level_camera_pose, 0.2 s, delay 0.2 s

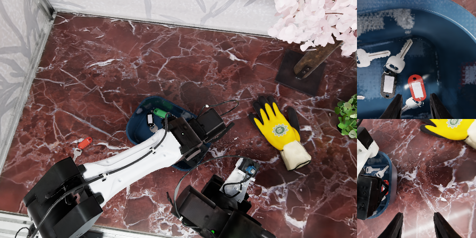R 117 635 34, 18 81 55, 86 14 -49, 39. L 32 731 136, 8 99 11, 77 0 -64, 35. Camera 766, 1 95 30, 100 -1 0
R529659258518581555586514451039 L508683284508599511577500436035

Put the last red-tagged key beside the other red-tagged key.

R529659258518582555586514451040 L508681284509599512577500437036
